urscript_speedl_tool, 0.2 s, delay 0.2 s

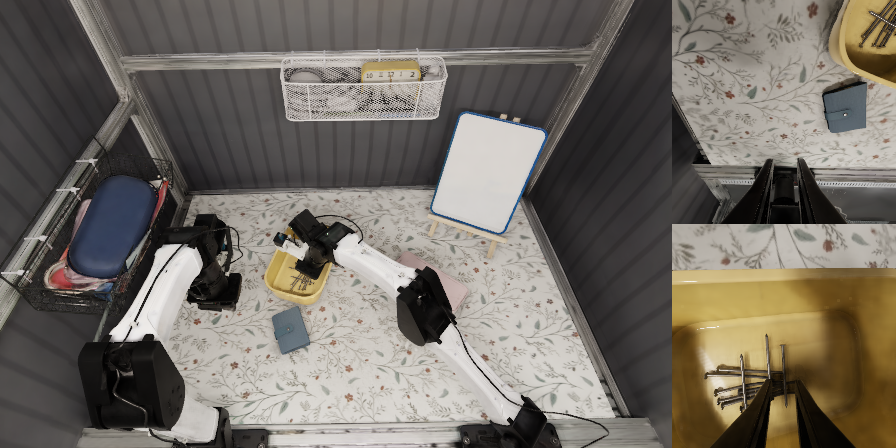R -103 857 540, -33 89 31, 42 -16 89, 23. L -268 741 358, 0 100 -2, 100 0 1, 23. Camera 890, -2 78 62, 100 2 0

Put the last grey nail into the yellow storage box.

speedl(in_tool([0.047, -0.005, -0.225, -0.01, 0.12, -0.02]), a=5) # right
rq_move(185) # right
speedl(in_tool([0.000, 0.000, 0.000, 0.00, 0.00, 0.00]), a=5) # left
rq_move(185) # left
